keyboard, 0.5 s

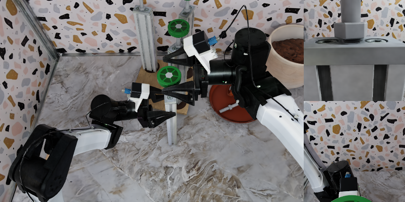R 1 468 354, -100 5 4, 5 3 100, 89. L 4 606 352, 99 -16 1, 1 0 -100, 61. Camera 853, -7 85 52, 100 8 0

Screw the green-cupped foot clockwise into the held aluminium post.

R> a1 r1 w15 q3 z2 L> x40
